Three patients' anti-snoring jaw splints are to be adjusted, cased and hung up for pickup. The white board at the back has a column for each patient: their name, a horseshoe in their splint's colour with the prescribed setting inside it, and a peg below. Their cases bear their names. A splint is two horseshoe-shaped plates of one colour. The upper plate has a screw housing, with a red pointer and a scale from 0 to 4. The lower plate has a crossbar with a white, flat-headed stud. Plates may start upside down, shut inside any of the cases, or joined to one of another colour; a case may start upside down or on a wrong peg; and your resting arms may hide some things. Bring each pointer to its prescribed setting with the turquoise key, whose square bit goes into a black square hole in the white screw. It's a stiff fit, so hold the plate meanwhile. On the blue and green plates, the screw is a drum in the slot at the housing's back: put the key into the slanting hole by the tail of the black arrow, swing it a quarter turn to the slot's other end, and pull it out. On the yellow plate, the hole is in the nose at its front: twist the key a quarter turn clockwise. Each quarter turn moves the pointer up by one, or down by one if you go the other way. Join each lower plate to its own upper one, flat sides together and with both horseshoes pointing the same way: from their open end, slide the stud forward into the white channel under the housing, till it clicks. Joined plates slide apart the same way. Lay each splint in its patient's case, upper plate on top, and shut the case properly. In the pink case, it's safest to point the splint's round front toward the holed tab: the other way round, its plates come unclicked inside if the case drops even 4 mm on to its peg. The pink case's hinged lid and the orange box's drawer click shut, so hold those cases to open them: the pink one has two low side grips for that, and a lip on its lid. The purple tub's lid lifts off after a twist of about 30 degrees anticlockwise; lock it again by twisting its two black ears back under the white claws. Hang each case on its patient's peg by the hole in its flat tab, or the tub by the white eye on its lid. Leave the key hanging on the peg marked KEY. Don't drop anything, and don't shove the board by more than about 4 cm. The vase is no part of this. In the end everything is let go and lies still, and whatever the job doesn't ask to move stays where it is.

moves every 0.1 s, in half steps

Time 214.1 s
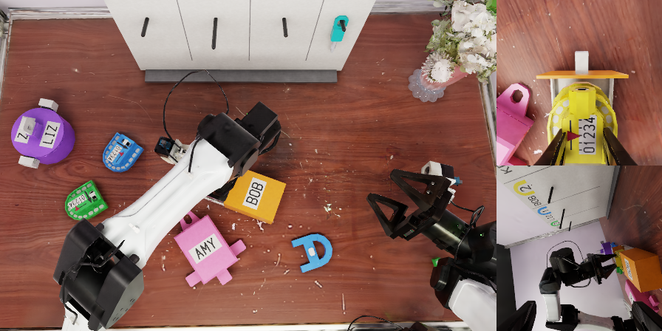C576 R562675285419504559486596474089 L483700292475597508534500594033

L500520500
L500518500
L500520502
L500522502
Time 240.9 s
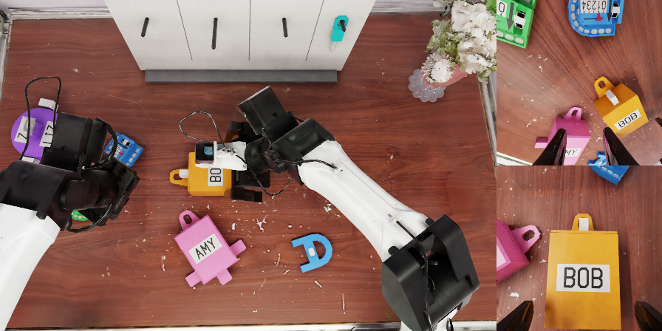C576 R490695295443582500497498600095 L448682281517597519551475582035

R478538498
R479544495
R483542496
R482542497
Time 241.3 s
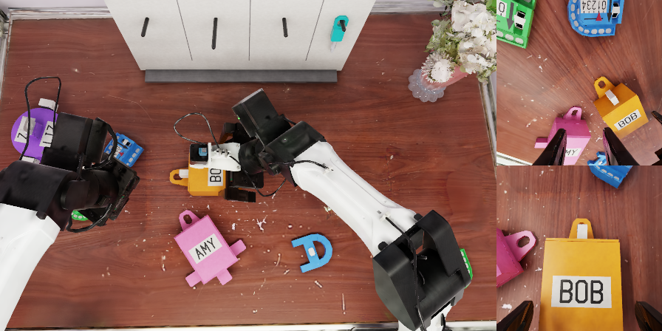C576 R488698295442582500497498600095 L448682281517597519551475582035

R489538495
R489538495
R488536497
R487538495
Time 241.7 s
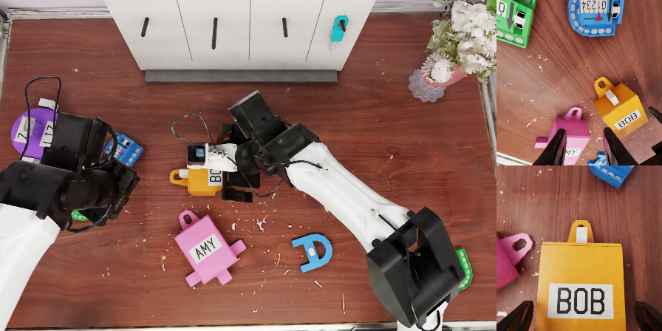C576 R486700296442581500497498600095 L448682281517597519551475582035

R489540495
R491536496
R493532496
R495528497
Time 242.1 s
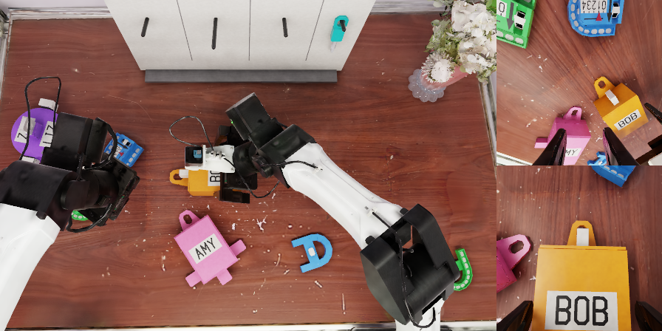C576 R485702295442581500497498600095 L448682281517597519551475582035

R495526495
R497526495
R497526495
R497526495
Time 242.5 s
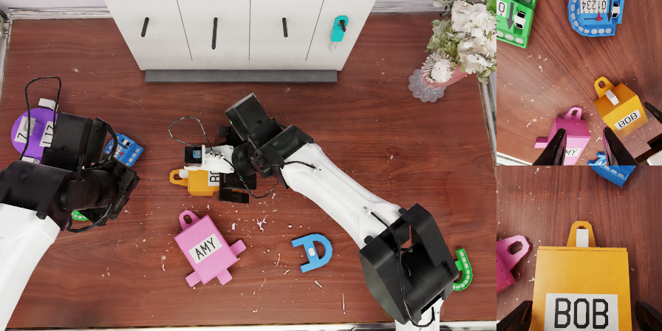C576 R484703295442582500497498600095 L448682281517597519551475582035

R499524496499502496460
R499514498500502498460
R500504500500502500460
R500504500500500500460
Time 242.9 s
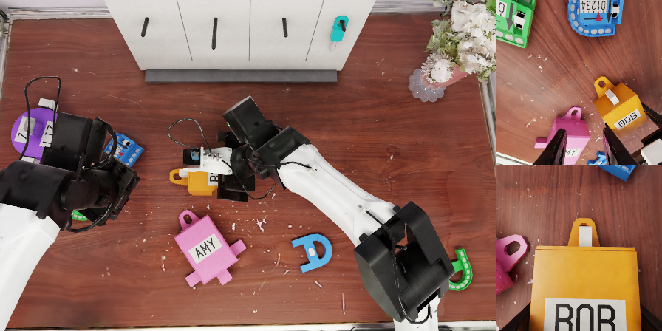C576 R484705295443582499498499600082 L448682281517597519551475582035

R500504498500500500460
R500504498
R502504499
R502504499
R502504499
R502504499
R502504499
R502504499
R502504499
R500496498
R502490499
R502460499
R502430499
R516398500500506500490
R530370504502510500490
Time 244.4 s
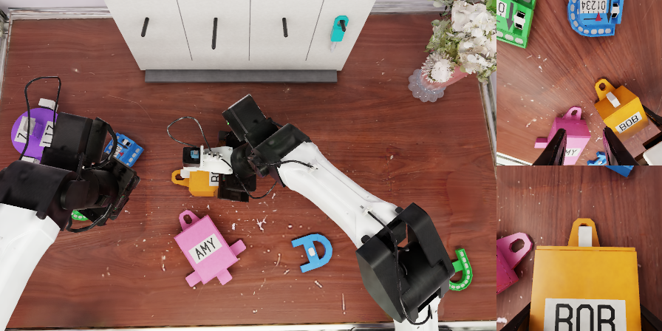C576 R486703294446584498499502600082 L448682281517597519551475582035

R572364510505528505490
R607364519506544508490
R644384524506560508490
R660410528505566505490
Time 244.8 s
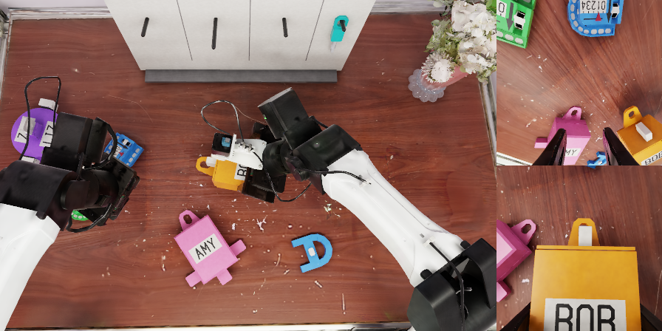C576 R499690295447585507516502599082 L448682281517597519551475582035

R657444525505568503490
R650464526507568504490
R643488528509562506490
R642502532513554507490
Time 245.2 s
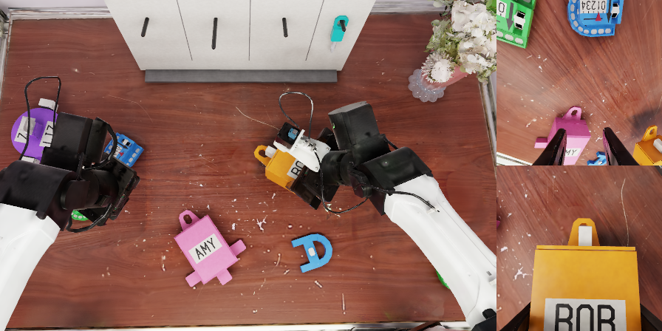C576 R530691296457587523553504584082 L448682281517597519551475582035

R635512537515538508490
R627516537517522506490
R588514535521506507490
R552516530523494508490
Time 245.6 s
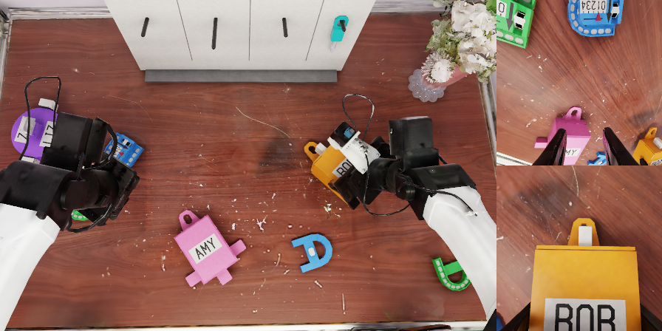C576 R552700298463588530569504572082 L448682281517597519551475582035

R512512524520488509490
R492512523518488511490
R488506522515490508490
R492506515511492507490
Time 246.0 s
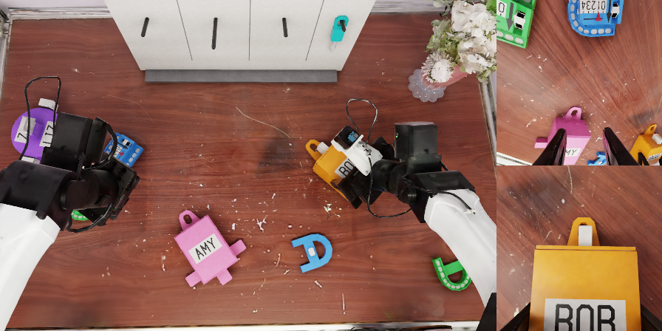C576 R553704300460585534566501575082 L448682281517597519551475582035

R496504509507494504490
R497504503503496503490
hold
hold
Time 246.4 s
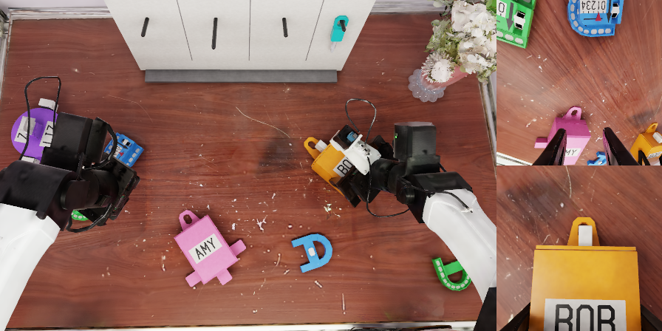C576 R552705301459584536566500575082 L448682281517597519551475582035

hold
hold
R500500498500498502515
R499500498500498502515
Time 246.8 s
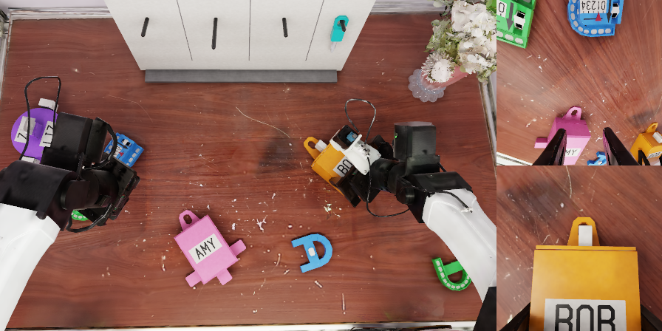C576 R552705301459584536565500576088 L448682281517597519551475582035

R499500496500498502513
R499496498
R498494500
R500492502
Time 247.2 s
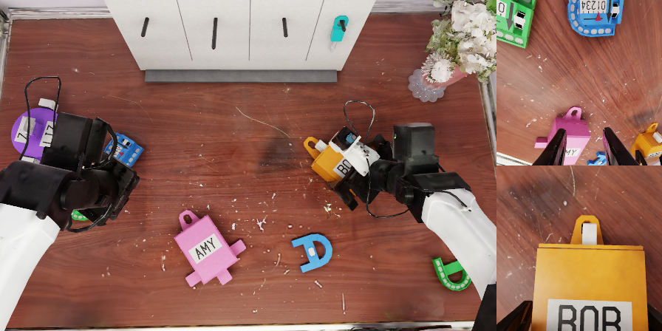C576 R552706300458584535565501576095 L448682281517597519551475582035

R500492502
R501492502
R507482496
R515470491
R520444487497500495500
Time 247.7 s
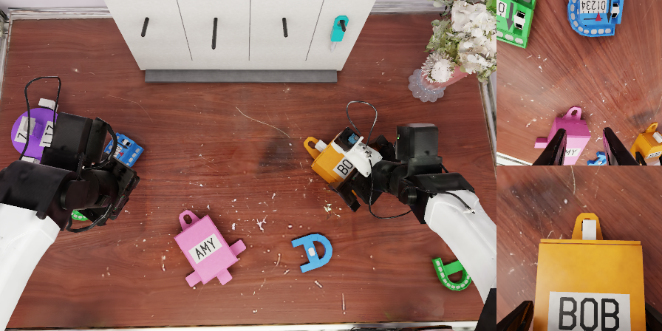C576 R553704299458584534565501576095 L448682281517597519551475582035

R523422483494500492500
R500414502476500471500
R481418516460502453500
R467464523453502443500
